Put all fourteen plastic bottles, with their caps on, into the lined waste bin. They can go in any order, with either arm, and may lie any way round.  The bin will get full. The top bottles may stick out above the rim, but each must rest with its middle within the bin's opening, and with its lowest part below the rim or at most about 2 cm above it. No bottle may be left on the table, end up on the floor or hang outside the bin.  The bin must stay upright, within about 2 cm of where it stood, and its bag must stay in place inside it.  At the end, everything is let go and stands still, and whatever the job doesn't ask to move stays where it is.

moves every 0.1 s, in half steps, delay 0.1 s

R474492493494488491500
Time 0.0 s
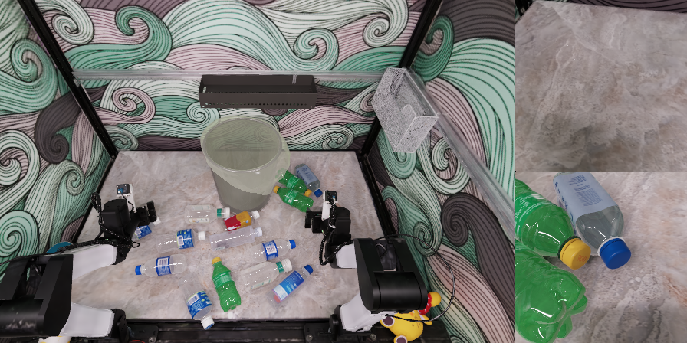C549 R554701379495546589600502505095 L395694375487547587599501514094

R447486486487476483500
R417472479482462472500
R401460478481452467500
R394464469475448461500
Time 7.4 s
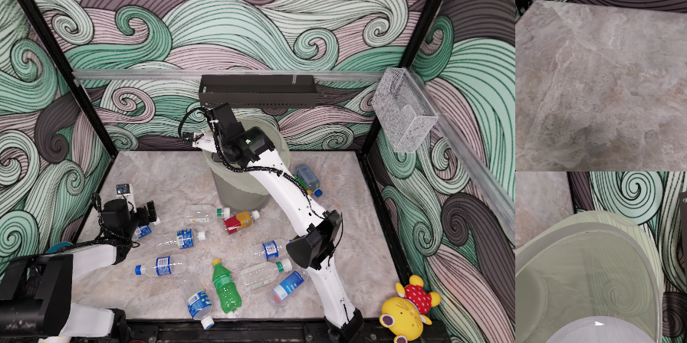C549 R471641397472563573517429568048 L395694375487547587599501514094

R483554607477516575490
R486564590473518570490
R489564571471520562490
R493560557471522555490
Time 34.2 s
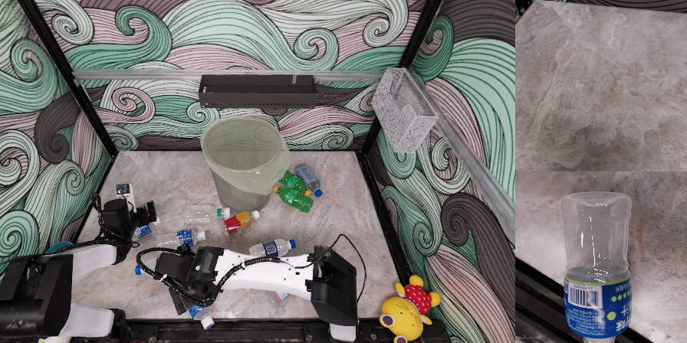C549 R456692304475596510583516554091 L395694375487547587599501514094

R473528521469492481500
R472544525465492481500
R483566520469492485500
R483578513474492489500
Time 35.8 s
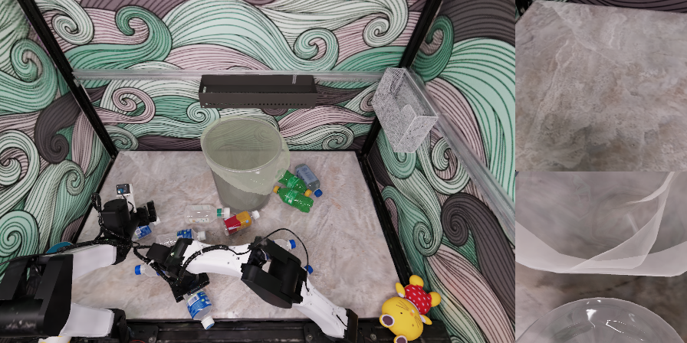C549 R445719312488599492583514554058 L395694375487547587599501514094

R512472515503494499490
R523434528512488496490
R532386551528480494490
R538338571539476494490
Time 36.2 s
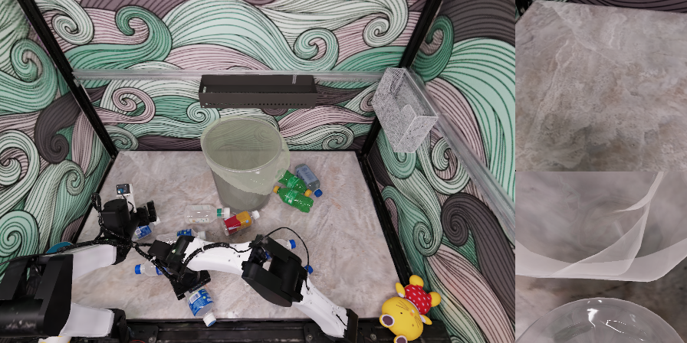C549 R446718314489599492581513557058 L395694375487547587599501514094

R545300587552472497490
R554280595556468497490
R566280595560468495490
R571290594560468490490
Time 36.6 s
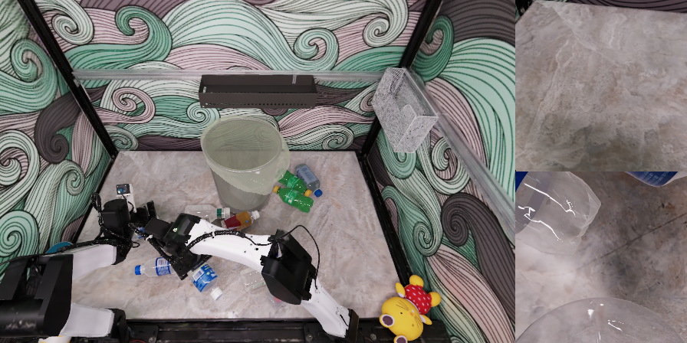C549 R449694326489599512573500568058 L395694375487547587599501514094

R578298591562468487490
R579300592564468488490
R581298593566470489490
R582292596566470492490
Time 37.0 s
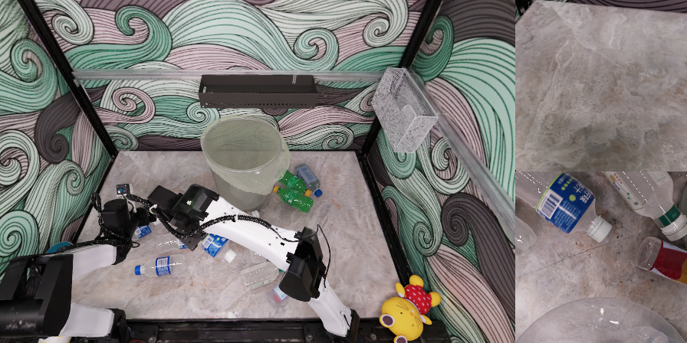C549 R457669340488593535561479576058 L395694375487547587599501514094

R580292602570472494490
R578298605570472494490
R575310618570476494490
R562314631572476498490
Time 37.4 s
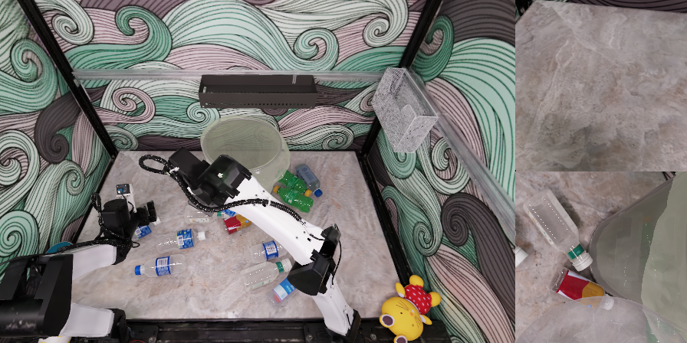C549 R467645357484580558549456575058 L395694375487547587599501514094

R548342650568480505490
R537366664562482510490
R517416669548486521490
R496460672536488529490
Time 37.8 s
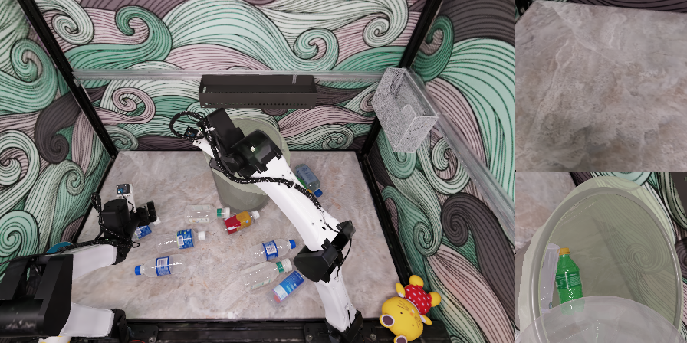C549 R477630382481563575543437565058 L395694375487547587599501514094

R478524663518490535490
R471566652505494538490
R474582625495498539490
R478582607491504541490
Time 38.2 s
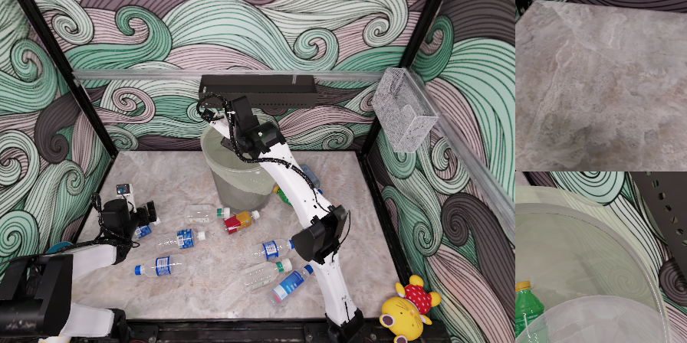C549 R479641408475560576550440563058 L395694375487547587599501514094

R484576579486508541490
R487566563487514539490
R491558544485516535490
R493556534485518531490
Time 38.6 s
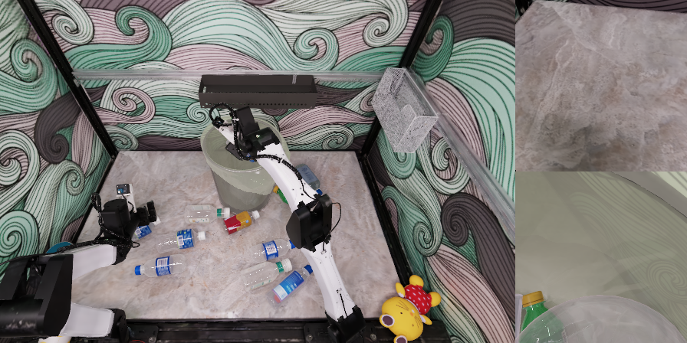C549 R480664421473568568559456568058 L395694375487547587599501514094

R493558522482520524490
R497558512482522522490
R501558503481522516490
R504558493478520512490
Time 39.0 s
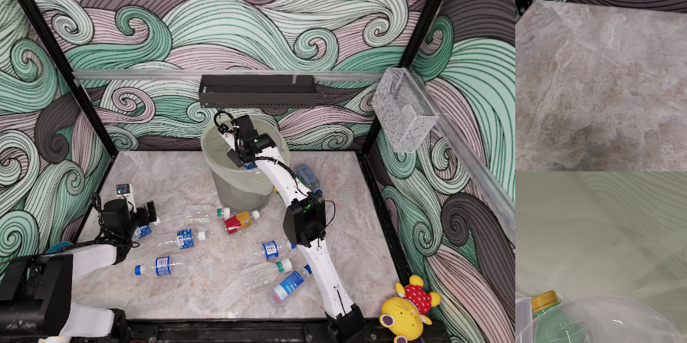C549 R480679424474575561568469567058 L395694375487547587599501514094

R507556488478520510490
R510560485477518507490
R507534488485514505490
R503508495494510506490
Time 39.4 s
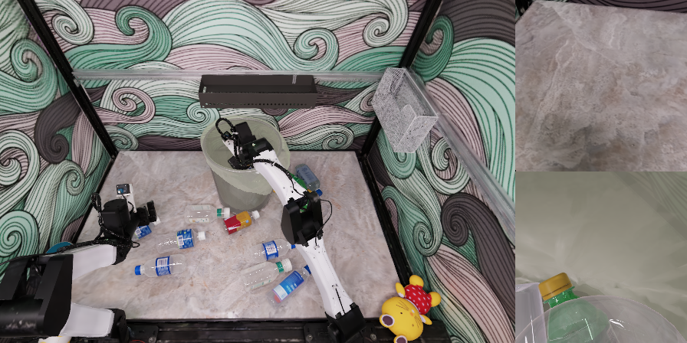C549 R481690422477581553573478565058 L395694375487547587599501514094

R500492500499508506490
R499488502501506506490
R498486503501504506490
R497484505504504505490
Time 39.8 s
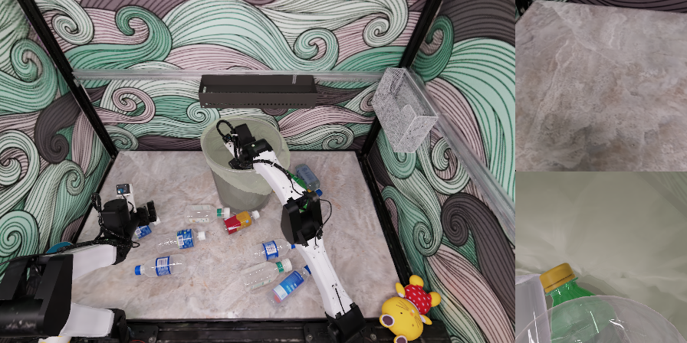C549 R482692421478583551575480563058 L395694375487547587599501514094

R497484505504504505490
R497484505504502505490
R497484505
R497486505
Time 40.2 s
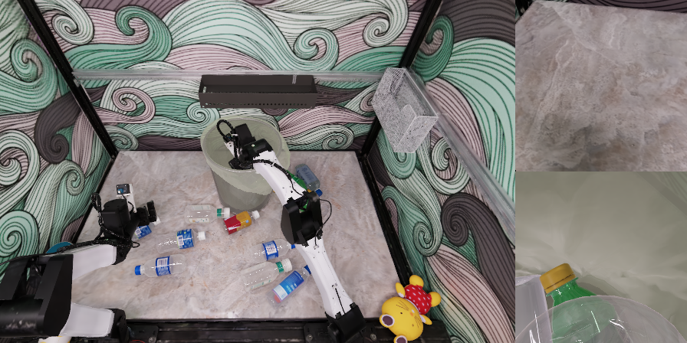C549 R482692421478583551576481562058 L395694375487547587599501514094

R497486505
R498486503
R499488502
R500490500
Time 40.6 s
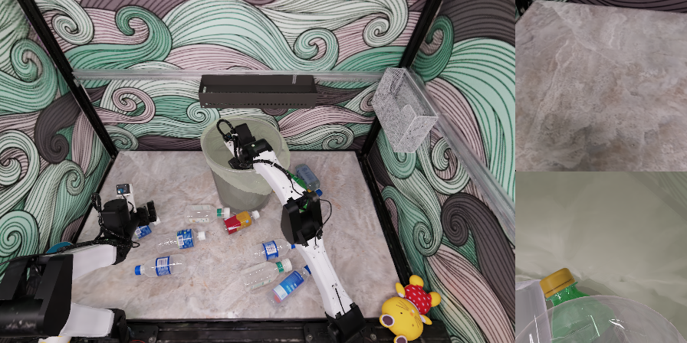C549 R481691422477582552576481562058 L395694375487547587599501514094

R501492498
R501492498
R501492498
R501488498
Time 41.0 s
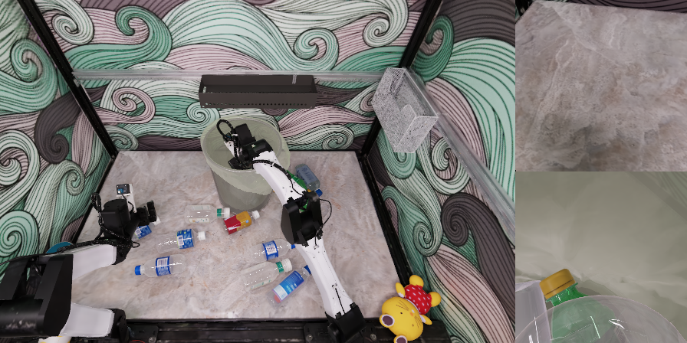C549 R481692422477582552576481562058 L395694375487547587599501514094

R501488498
R501488498
R501490498
R501494498
hold
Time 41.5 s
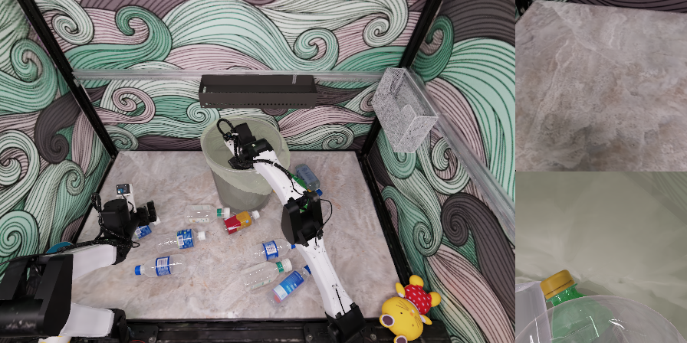C549 R481690422477582553576481562058 L395694375487547587599501514094

hold
hold
hold
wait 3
R500502500500500500520
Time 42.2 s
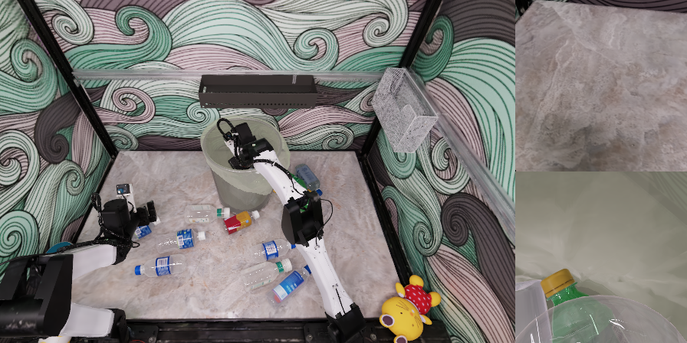C549 R482690421477582553576481562058 L395694375487547587599501514094

R499500502500500500520
R499500502500500500519
hold
hold
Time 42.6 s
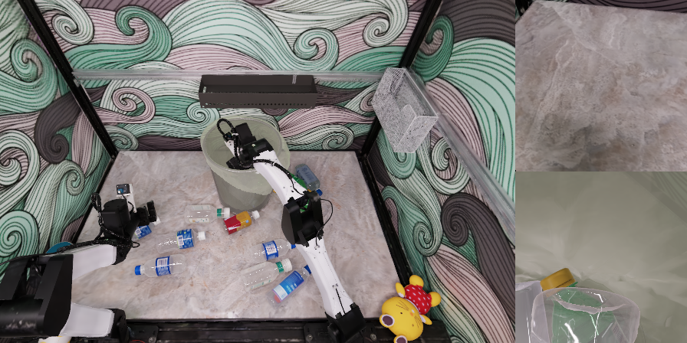C549 R482690421477582553576481562077 L395694375487547587599501514094

hold
hold
R489488507504488505500
R476470516510478514500
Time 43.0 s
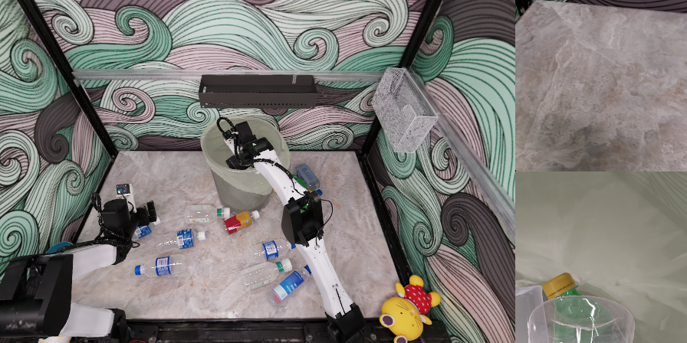C549 R481688422476581554576481562077 L395694375487547587599501514094

R462426516522470518500
R450386516533464523500
R450340497540472523500
R455300481543478522500
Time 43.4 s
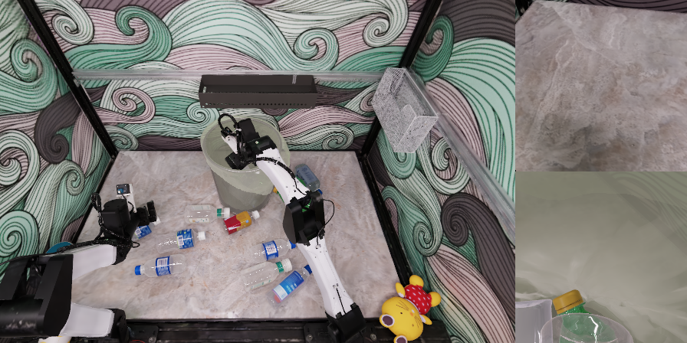C549 R478683423465576555570482570077 L395694375487547587599501514094

R484288454533494518500
R510304435521506515500
R542352406497516512500
R569392390478524512500
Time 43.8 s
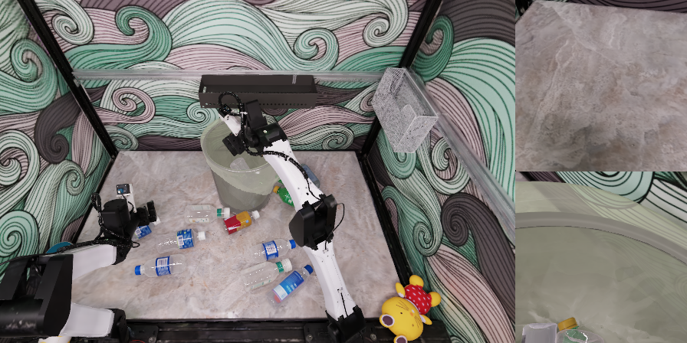C549 R478651418456562565569477568077 L395694375487547587599501514094

R591434377463530510500
R600468369454532506500
R597508374448532501500
R592532383447532495500
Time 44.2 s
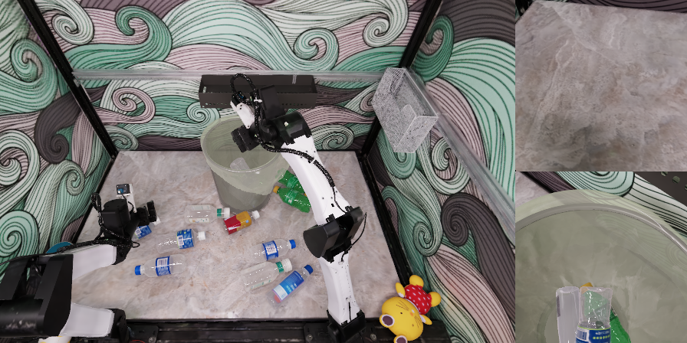C549 R489633400458566563577490562077 L395694375487547587599501514094

R561542420457524494500
R534542453471516494500
R516534482482510496500
R511526493489508495500
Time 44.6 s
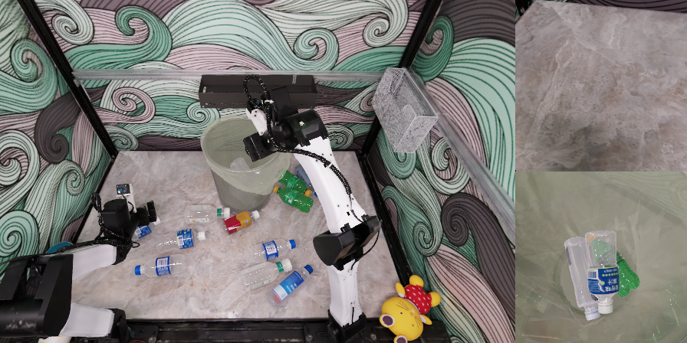C549 R497635389464576554583499556077 L395694375487547587599501514094

R509516496493506496500
R507512500495504497500
R504510500
R503508502
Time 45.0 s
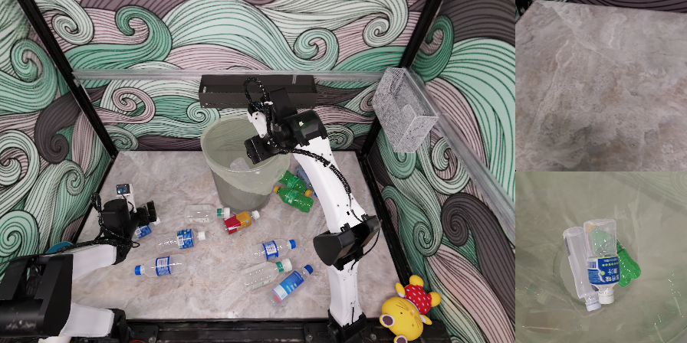C549 R498637387466578552584500554077 L395694375487547587599501514094

R500506504
R500504504
R498504503
R498506503
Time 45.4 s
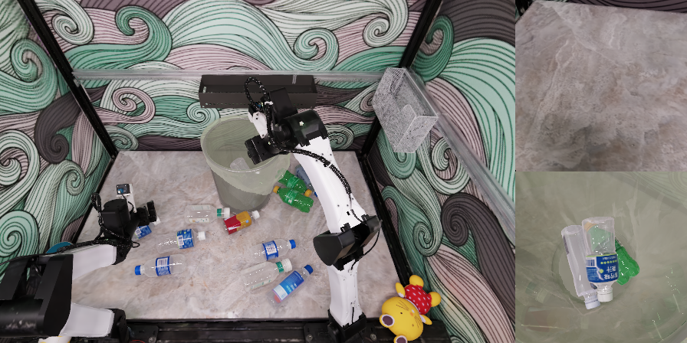C549 R499637387467579552584500554077 L395694375487547587599501514094

R497510505
R498510503
R498508503
hold
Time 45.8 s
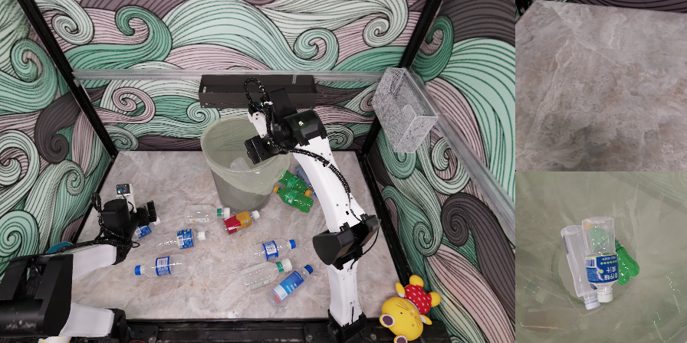C549 R499637388467579552584500554077 L395694375487547587599501514094

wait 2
R476486466504486500500
R455470432509472501500
R432462387514454500500
R409440354525438501500
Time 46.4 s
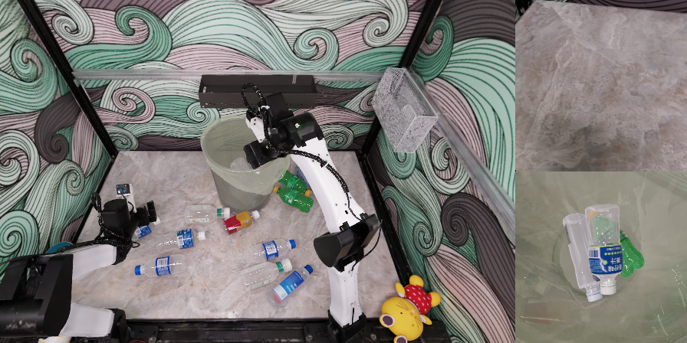C549 R497642384468582548582499557077 L395694375487547587599501514094

R400454343529428502500
R398482354529424502500
R397538389524424499506
R393574419522422499506
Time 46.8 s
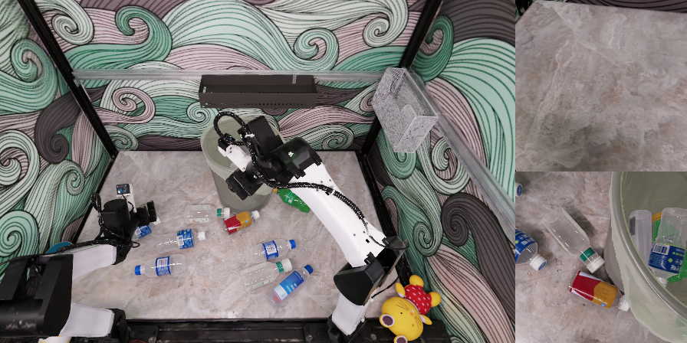C549 R483641358455580540557492582078 L395694375487547587599501514094

R396598454521424501507
R398604472520424505505
R400604487523426512507
R396612497522426514505
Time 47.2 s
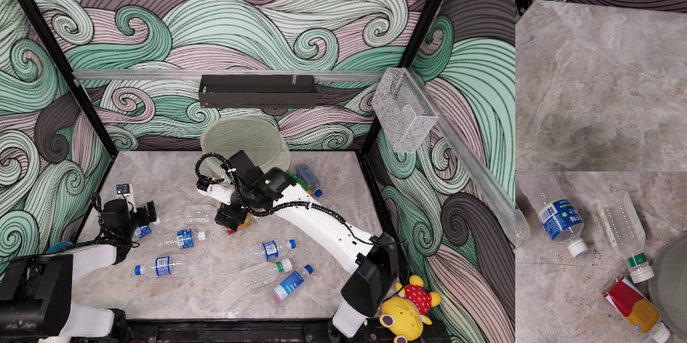C549 R472663349449582525526487596087 L395694375487547587599501514094

R401622500519428514500
R406618500519430514500
R418596496519436519500
R428576495519444519500
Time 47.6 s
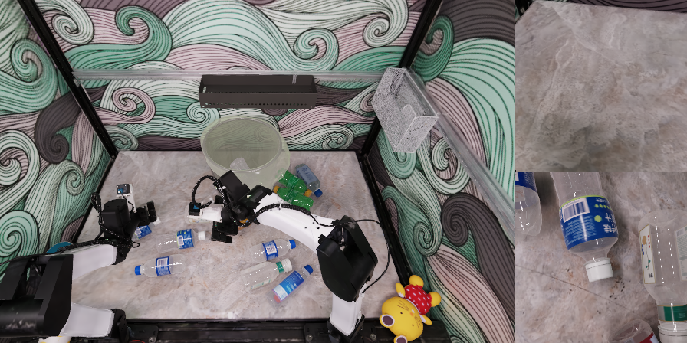C549 R462687349443582511496484599091 L395694375487547587599501514094

R446534492514458518500
R461504490511472516500
R475484487508482514500
R481484486503486511500
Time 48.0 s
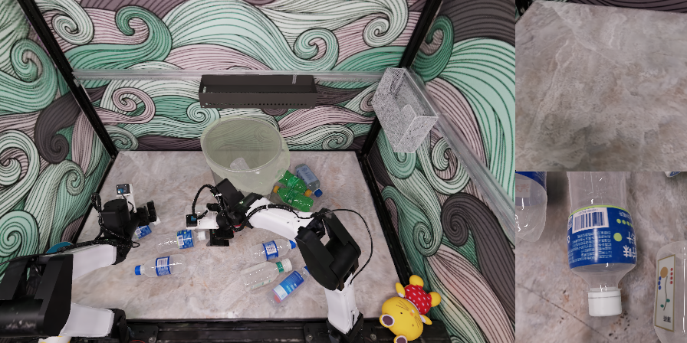C549 R457696350438578506481478596091 L395694375487547587599501514094

R487488483500490507500
R489488484499490506500
R491490485500492504500
R494492487501494503500
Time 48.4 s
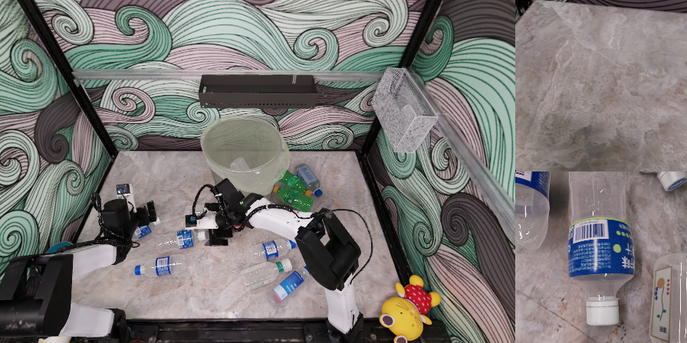C549 R456695349436577505479476595091 L395694375487547587599501514094

R496494491
R499494494
R501494498
R502492501
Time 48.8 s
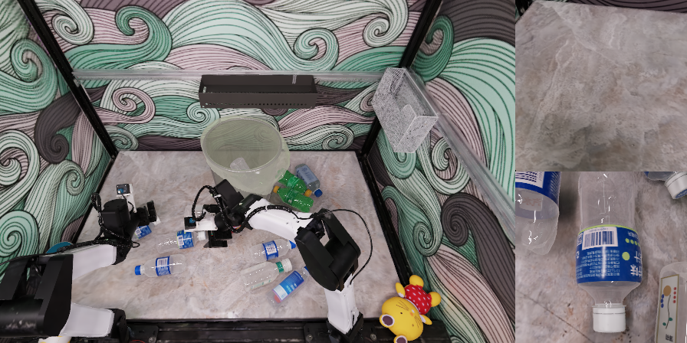C549 R455695348435576503476476594091 L395694375487547587599501514094

R500492500
R500492500
R500492500
R502494501
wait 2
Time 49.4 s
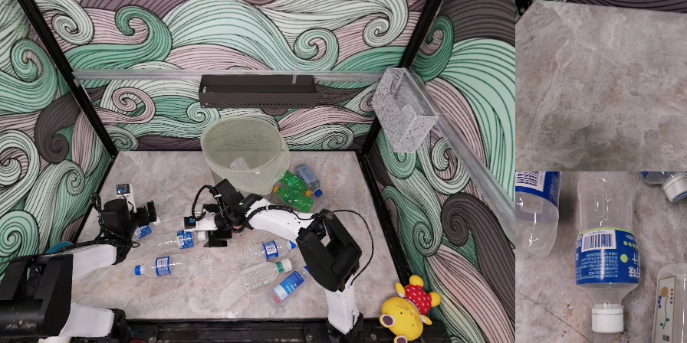C549 R455694348435576503477476594091 L395694375487547587599501514094

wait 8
R470530510
R439558519
R411584522
R398600524
R407590520
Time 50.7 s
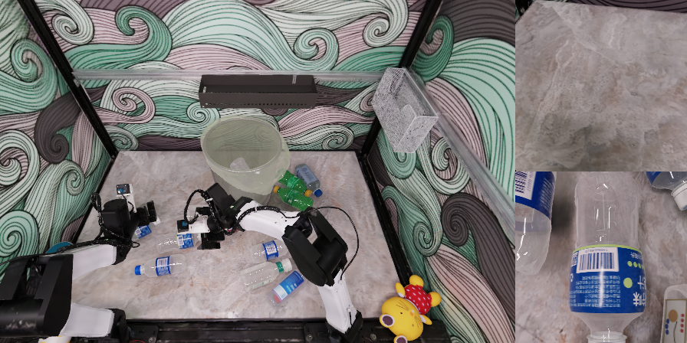C549 R447702348436577502474476594091 L395694375487547587599501514094

R415574520501504506500
R429554519501506506500
R442546518501506506500
R458536514501506503500
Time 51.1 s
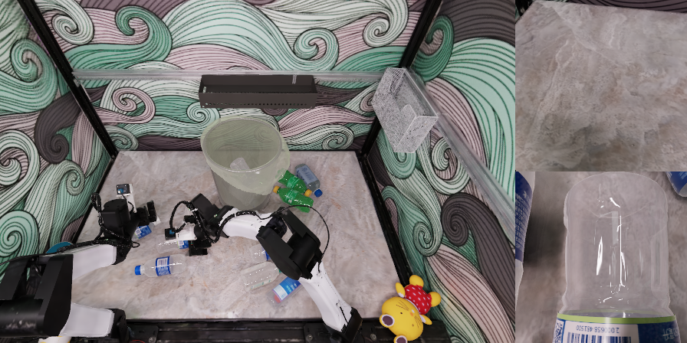C549 R436714349436577502474477594091 L395694375487547587599501514094

R468530513
R479522511501504503460
R484518511501502503460
R488518509499502502460
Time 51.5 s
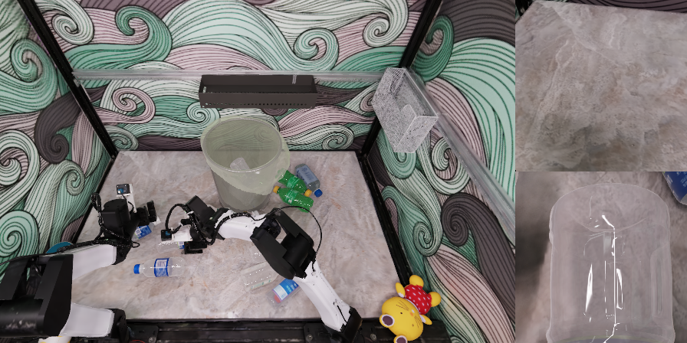C549 R433716350435576503475476594067 L395694375487547587599501514094

R489520507500502500460
R489520507498502499460
R489520507500502500460
R510482504501504498490
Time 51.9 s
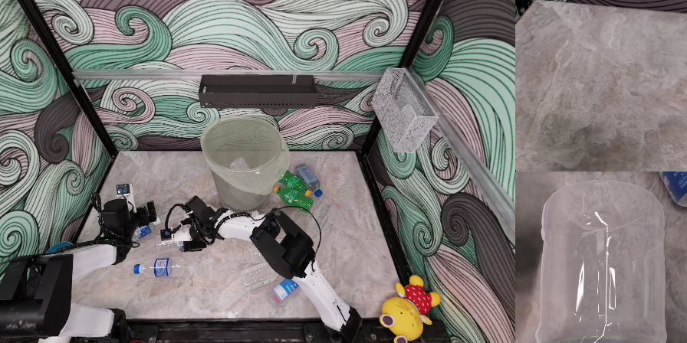C549 R432716350435576503475475594061 L395694375487547587599501514094

R533450497500504496490
R557406495503508492490
R574362494505510492490
R577320498512510496490
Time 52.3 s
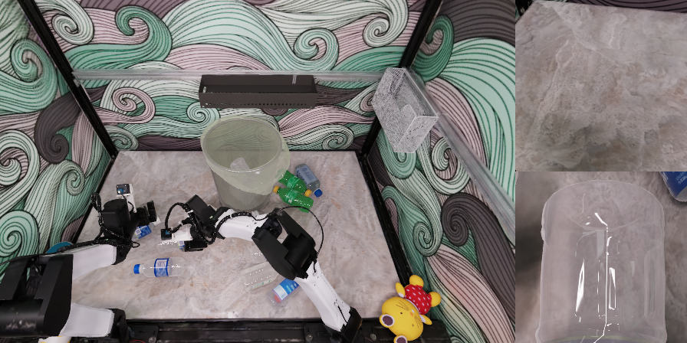C549 R435712349437578504476476594061 L395694375487547587599501514094

R581310506515512498490
R585322511514516497490
R583330514515518495490
R577328517515518498490
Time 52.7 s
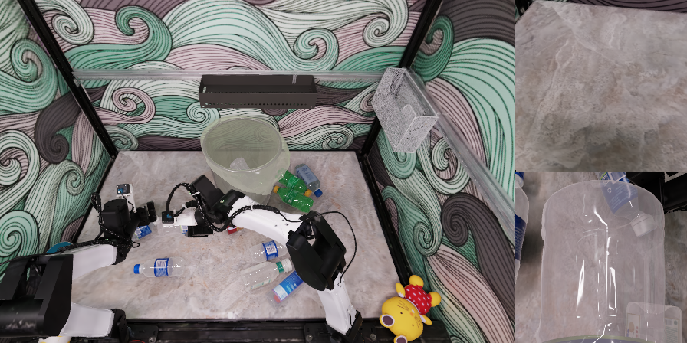C549 R443684351436576514482468593061 L395694375487547587599501514094

R576322519516520501490
R577320527518522504490
R579322533518524504490
R587334549517526506490
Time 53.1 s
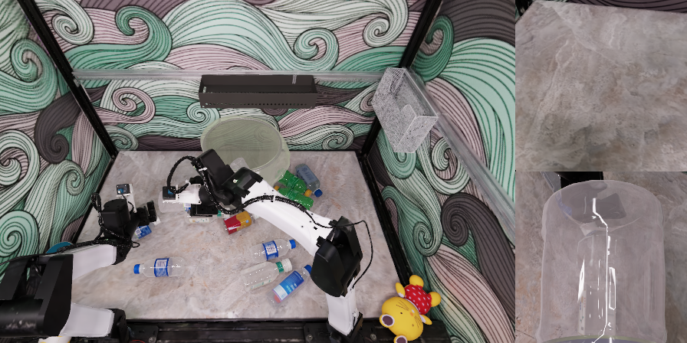C549 R450658356435571527492458591061 L395694375487547587599501514094

R593344563517528506490
R599382590516530505490
R600420612512532503490
R593486634505530496490
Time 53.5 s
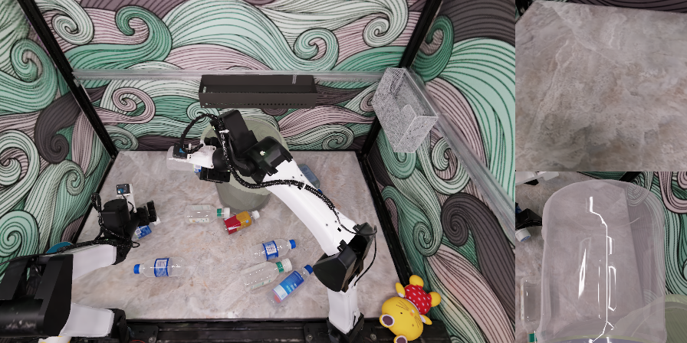C549 R461629368434560545509447584061 L395694375487547587599501514094

R589526645501526491490
R579562639496522488490
R571574629496518488490
R556590603491514488490
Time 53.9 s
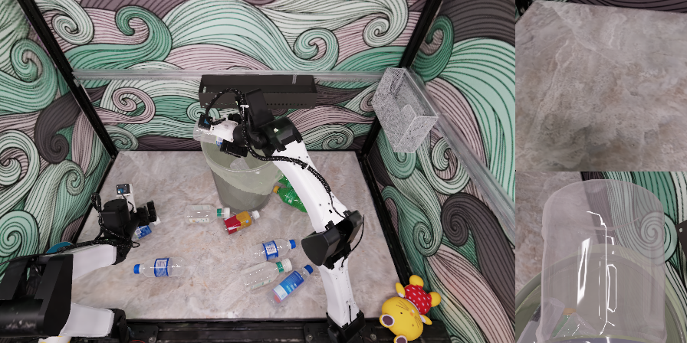C549 R474633393444561556522445581061 L395694375487547587599501514094

R543596586490510486490
R530602561486506484490
R524602545484506483490
R523602524481504481490
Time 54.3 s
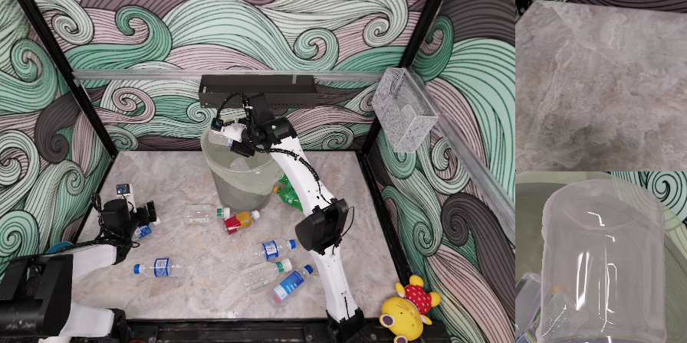C549 R479651407452569554523450584061 L395694375487547587599501514094

R523600512480504478490
R522594502480504478490
R522596495479504477490
R520596487476504478490
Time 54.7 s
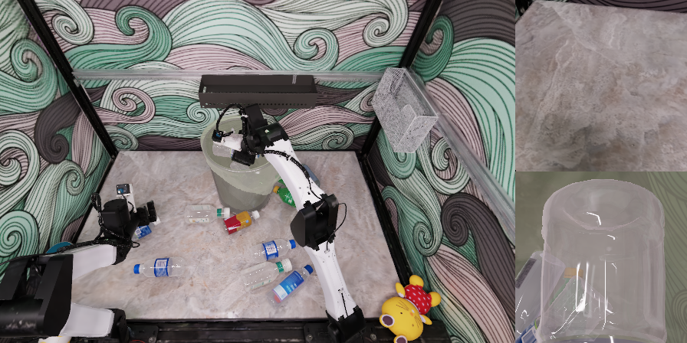C549 R480666410459578548521457588061 L395694375487547587599501514094

R520600479474502477490
R519594477473502479490
R517586473475502480490
R512558477481500486490
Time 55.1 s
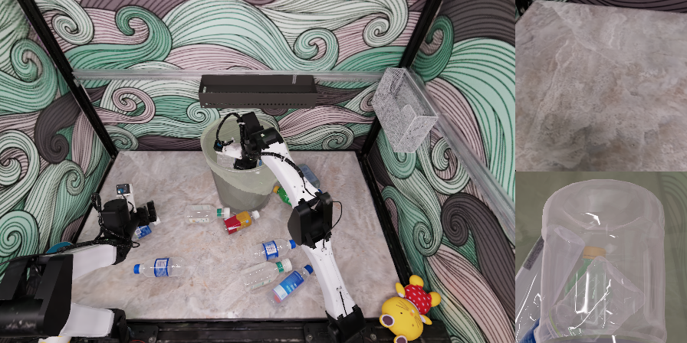C549 R483679409467585540519464591061 L395694375487547587599501514094

R510532480487500490490
R508512486493500493490
R506504490
R505502492
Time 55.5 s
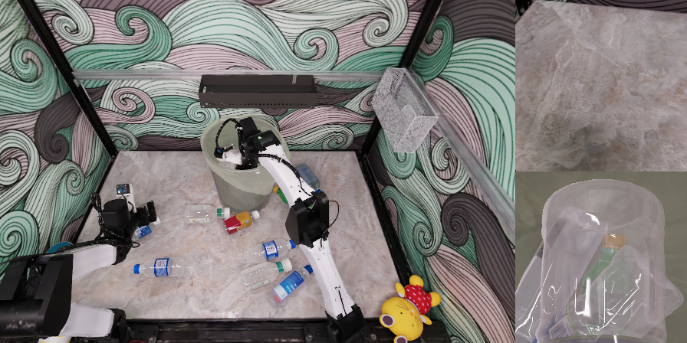C549 R483684407471589536518468593061 L395694375487547587599501514094

R506504490
R505504492
R503502495
R502502497
